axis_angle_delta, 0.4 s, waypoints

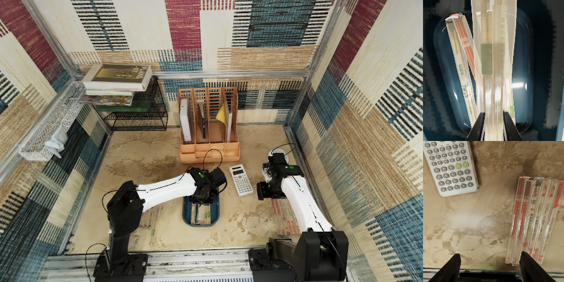R 222 -305 123, 13 2 -99, 4 -100 -2, 69. L 231 -22 74, 15 1 -99, -14 -99 -3, 18. Camera -112 -59 915, 63 -1 -77, -3 -100 -1

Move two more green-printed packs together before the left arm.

right position: 0.7 4.0 0.1; rotation: -0.22 -0.05 -0.97 2.4; gripper: 7.0
left position: 0.0 3.7 5.2; rotation: -0.85 -0.53 -0.02 1.8; gripper: 0.0
